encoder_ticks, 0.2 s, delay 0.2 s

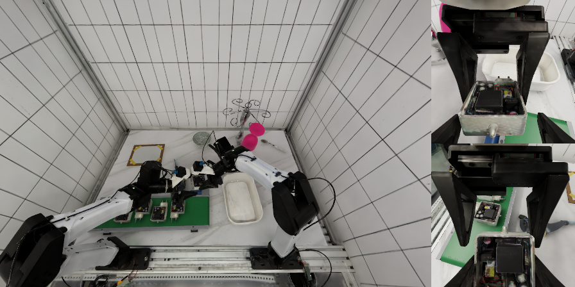R joints 30 103 77 -45 -51 -64, 265 3 166, -21 77 -60, 97 25 -2, 59. L joints -29 76 35 8 42 22, 250 37 163, 22 -89 -40, -97 -25 2, 82. Camera -54 -65 800, 65 0 -76, 0 -100 0
2395,3218,2927,1532,1469,1321,59,1723,2913,2444,2144,2526,2298,82

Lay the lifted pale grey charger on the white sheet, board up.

2395,3218,2927,1532,1469,1321,45,1718,2925,2450,2179,2516,2288,72
